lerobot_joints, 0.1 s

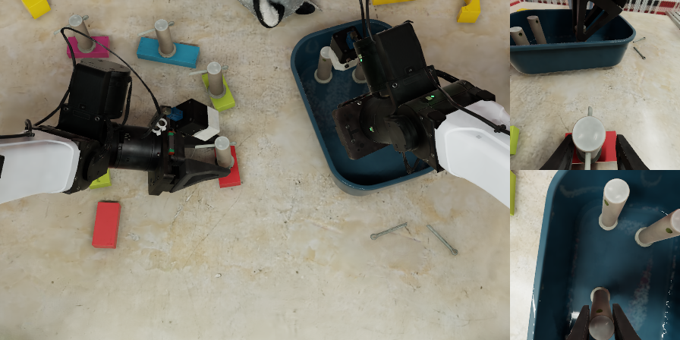R joints 25 100 62 -24 -1 -1, 373 -130 63, 41 20 -89, 43 -90 -1, 20. L joints -18 111 49 9 57 46, 327 52 47, 6 -90 -44, -100 -9 3, 37. Camera -2 0 853, 36 0 -93, 0 -100 0
{"right_j1.pos": 24.8, "right_j2.pos": 100.3, "right_j3.pos": 62.2, "right_j4.pos": -24.4, "right_j5.pos": -0.6, "right_j6.pos": -1.5, "right_grip.pos": 22, "left_j1.pos": -17.5, "left_j2.pos": 111.5, "left_j3.pos": 49.1, "left_j4.pos": 9.4, "left_j5.pos": 56.8, "left_j6.pos": 46.3, "left_grip.pos": 41}

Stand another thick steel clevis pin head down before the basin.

{"right_j1.pos": 24.9, "right_j2.pos": 97.2, "right_j3.pos": 67.2, "right_j4.pos": -35.5, "right_j5.pos": -0.8, "right_j6.pos": -2.0, "right_grip.pos": 0, "left_j1.pos": -14.8, "left_j2.pos": 103.5, "left_j3.pos": 51.6, "left_j4.pos": -6.5, "left_j5.pos": 59.1, "left_j6.pos": 48.7, "left_grip.pos": 42}
